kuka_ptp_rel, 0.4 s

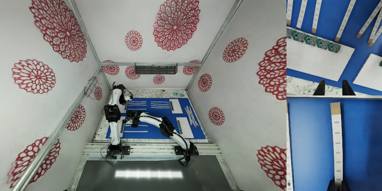R joints 63 145 128 -61 -8 -27, 226 190 20, -1 26 -96, 100 2 0, 8. L joints 1 130 125 -87 -1 71, 432 311 124, 0 1 -100, -94 -33 0, 23. Camera -94 83 881, 65 0 -76, 0 -100 0

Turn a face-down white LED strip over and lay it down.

R: PTP_REL {A1 -0.02, A2 -0.04, A3 -0.29, A4 0.28, A5 -0.01, A6 0.02}
R: GRIP(4.8)
L: GRIP(23.0)
